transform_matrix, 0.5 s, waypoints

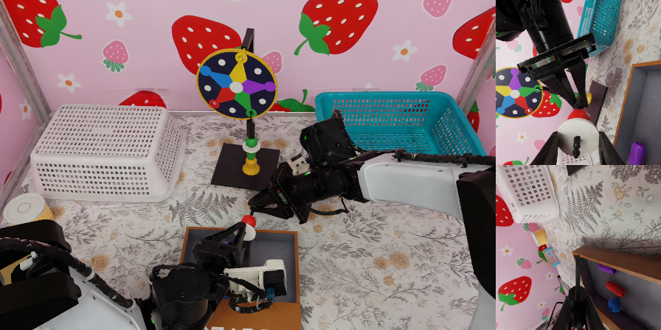R 342 -14 119, 14 79 -60, -32 -54 -78, 14. L 257 14 134, 89 -45 -11, -23 -21 -95, 39. Camera -119 0 714, 69 1 -73, 1 -100 0
right matrix: 0.937 -0.320 0.141 0.342 -0.301 -0.535 0.789 -0.014 -0.177 -0.782 -0.598 0.119; gripper: 0.014
left matrix: -0.402 -0.230 0.887 0.257 -0.869 -0.211 -0.448 0.014 0.290 -0.950 -0.115 0.134; gripper: 0.039

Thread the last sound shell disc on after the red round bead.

right matrix: 0.937 -0.318 0.141 0.342 -0.301 -0.534 0.790 -0.014 -0.176 -0.783 -0.596 0.120; gripper: 0.000
left matrix: -0.405 -0.243 0.882 0.276 -0.865 -0.211 -0.455 0.008 0.297 -0.947 -0.125 0.131; gripper: 0.033
